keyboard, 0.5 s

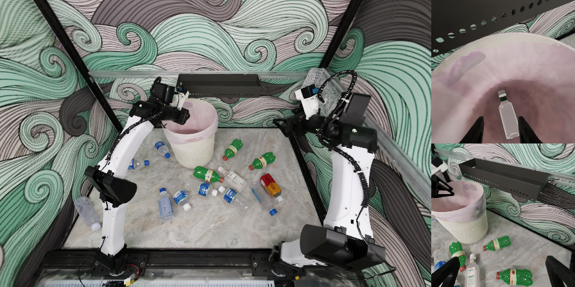R 246 383 451, -53 35 77, 82 0 57, 94. L -143 496 594, 30 64 71, 90 7 -44, 41. Camera 801, 0 76 65, 100 0 0

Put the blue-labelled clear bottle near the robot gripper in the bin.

L> a1 r1
